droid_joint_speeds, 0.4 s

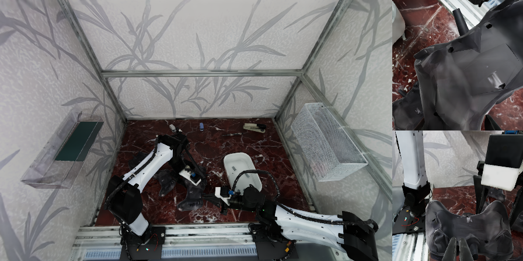R joints 62 55 18 30 -17 -3, 112 15 212, 19 98 -12, 98 -19 1, 2. L joints -29 97 84 -84 32 105, 196 89 175, -35 -41 -84, -74 67 -2, 54. Camera -82 64 912, 62 -2 -79, -2 -100 0

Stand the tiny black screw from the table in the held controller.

[0.04, 0.14, 0.03, 0.02, 0.02, 0.00, 1.00, 0.00, 0.00, 0.01, 0.00, 0.00, 0.00, 0.87]
